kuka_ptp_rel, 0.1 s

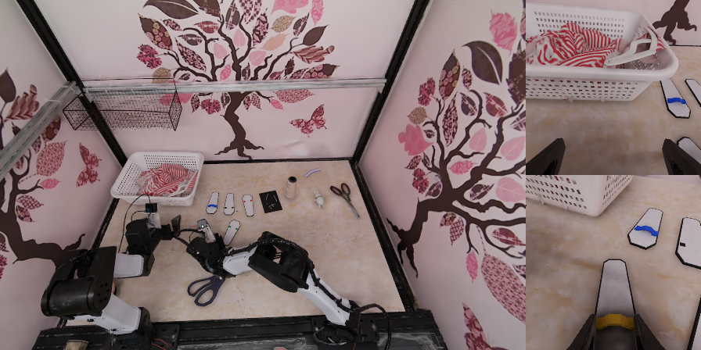R joints 65 133 79 15 37 26, 327 151 20, 81 30 -50, 35 -94 1, 36. L joints 4 91 20 48 11 0, 379 302 82, 92 -12 -38, -10 -99 7, 94. Camera -128 -49 894, 66 -3 -75, -4 -100 0

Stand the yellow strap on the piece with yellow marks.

R: PTP_REL {A1 0.01, A2 0.05, A3 0.04, A4 0.03, A5 0.00, A6 0.00}
R: GRIP(32.1)
